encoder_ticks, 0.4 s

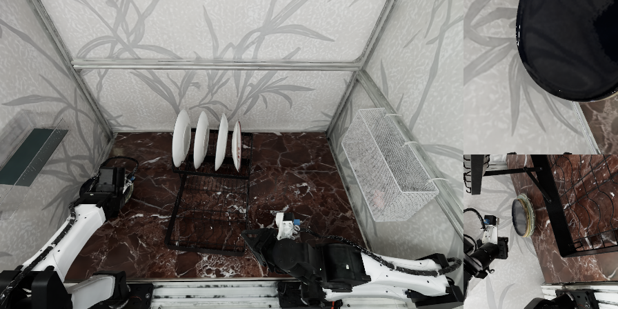R joints 84 34 43 -43 29 108, 104 -95 254, 56 67 -49, -32 -37 -87, 28. L joints -1 68 44 -33 -41 48, 281 407 164, 43 65 -63, -40 -49 -77, 28. Camera -114 -41 887, 63 -2 -78, -1 -100 1
3006,2439,2538,1564,2381,3281,28,2039,2821,2550,1669,1586,2594,28

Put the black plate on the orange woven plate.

3006,2439,2538,1564,2381,3281,29,2066,2801,2557,1658,1632,2632,29
